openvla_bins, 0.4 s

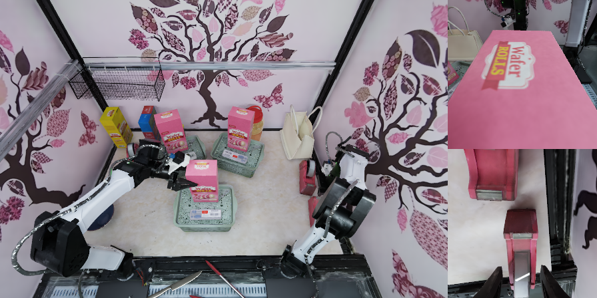R 422 188 833, -1 69 73, 98 14 -11, 41. L -109 101 734, 94 21 26, 0 78 -63, 61. Camera 891, 0 -64 -77

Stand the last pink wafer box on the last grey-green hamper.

132 135 144 136 131 126 117 128 128 128 128 129 128 255
